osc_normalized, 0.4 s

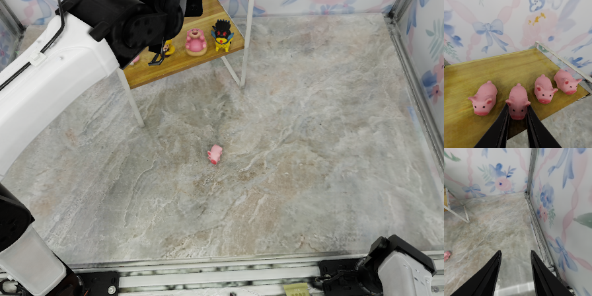R 213 -397 297, 79 -14 -59, -19 -98 -2, 45. L 454 57 349, 92 0 -39, 0 -100 0, 28. Camera -41 -4 701, 45 -2 -89, -5 -100 0

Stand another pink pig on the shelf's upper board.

[0.001, -0.001, -0.002, 0.004, 0.008, -0.005, 0.01, 0.000, 0.000, 0.000, 0.000, 0.000, 0.000, 0.47]
